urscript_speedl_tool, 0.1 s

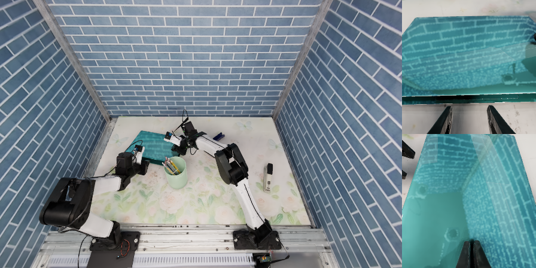R -155 833 579, -71 68 17, 20 -3 98, 6. L -306 835 495, 20 61 77, 97 -1 -24, 42. Camera 886, 0 77 64, 100 -1 0

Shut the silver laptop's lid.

speedl(in_tool([-0.027, 0.034, -0.070, 0.00, -0.17, 0.00]), a=5) # right
rq_move(238) # right
speedl(in_tool([0.130, -0.006, 0.037, 0.26, -0.73, -0.31]), a=5) # left
rq_move(141) # left
